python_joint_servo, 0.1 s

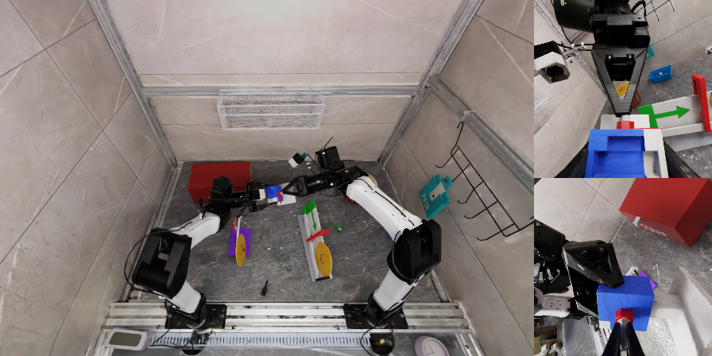R joints 25 100 91 -40 -49 12, 350 -6 268, 7 86 -50, 55 -45 -70, 6. L joints -17 92 49 36 61 37, 345 46 251, 20 -98 -5, -85 -15 -51, 56. Camera -116 60 901, 64 0 -77, 0 -100 0
right.servo_j([0.438, 1.752, 1.595, -0.701, -0.855, 0.213])
right.gripper.move(0.006)
left.servo_j([-0.289, 1.606, 0.856, 0.629, 1.068, 0.652])
left.gripper.move(0.056)

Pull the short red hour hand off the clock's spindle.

right.servo_j([0.393, 1.729, 1.643, -0.788, -0.867, 0.210])
right.gripper.move(0.000)
left.servo_j([-0.265, 1.601, 0.844, 0.582, 1.044, 0.688])
left.gripper.move(0.016)
